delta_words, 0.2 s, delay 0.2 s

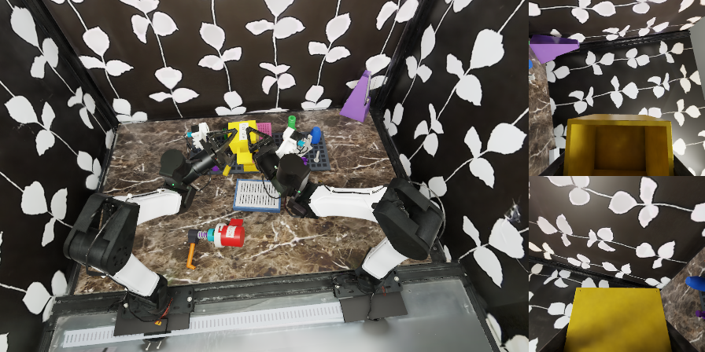R -42 588 516, -52 -11 85, 12 97 20, 64. L -88 594 516, 80 -20 56, -11 -98 -19, 64. Camera 880, -1 84 55, 100 1 0

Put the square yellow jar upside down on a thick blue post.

R up 1 tipaway 0 close 41 L right 0 tipaway 0 open 25
